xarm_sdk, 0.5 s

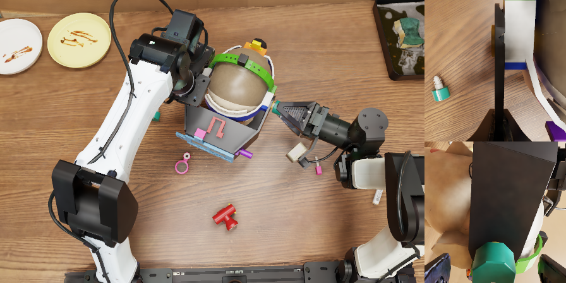R 358 -111 158, 47 88 -1, -23 13 96, 66. L 400 92 170, 22 -11 -97, -46 -89 0, 5. Camera 36 34 888, 33 1 -94, -3 -100 -3
right.set_servo_cartesian([357.7, -110.6, 158.1, 90.5, 15.6, 152.2])
right.set_gripper_position(598)
left.set_servo_cartesian([399.7, 91.5, 170.5, -180.0, -14.0, -27.1])
left.set_gripper_position(49)

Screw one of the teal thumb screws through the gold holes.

right.set_servo_cartesian([359.8, -109.5, 157.3, 89.9, 15.7, 152.5])
right.set_gripper_position(462)
left.set_servo_cartesian([399.8, 91.4, 170.5, -180.0, -14.0, -27.1])
left.set_gripper_position(0)
